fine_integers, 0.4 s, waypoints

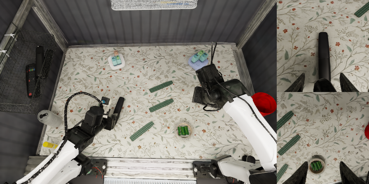R 283 -242 192, 33 -10 -94, -27 -96 1, 55. L 244 195 90, 64 -22 -73, -30 -95 2, 57. Camera -1 -3 868, 42 7 -90, 2 -100 -6
28320,-24194,19153,30117,-4060,5264,5477,24366,19459,9027,27762,-4208,10830,5723

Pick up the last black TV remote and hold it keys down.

28328,-24213,19138,30103,-4058,5261,5544,25993,18237,5123,27857,-3782,11497,5780
